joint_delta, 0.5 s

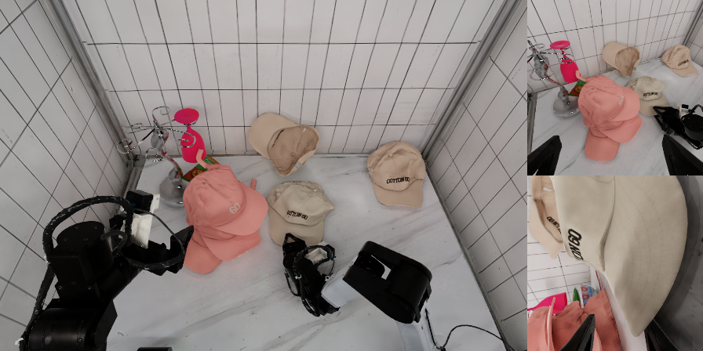R joints 51 120 42 51 37 106, 355 -20 30, 91 18 -38, -37 -10 -93, 45. L joints 0 41 71 -53 20 8, 215 246 384, 86 -35 -38, -38 -93 0, 91. Camera -96 61 903, 64 0 -77, -1 -100 0

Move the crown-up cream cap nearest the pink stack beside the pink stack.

R500495500506510504501 L500500500500500500499
